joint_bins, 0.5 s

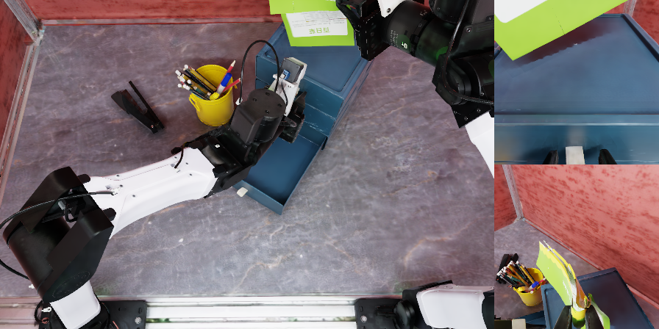R joints 13 84 94 -31 -22 -13, 413 -143 401, 77 55 -34, 61 -79 11, 9. L joints -49 107 71 16 -16 -6, 394 -86 192, 80 -51 -33, -54 -84 -1, 28. Camera -18 0 822, 39 1 -92, -1 -100 -1

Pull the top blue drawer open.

128 128 128 128 128 128 13 128 128 129 126 129 128 51
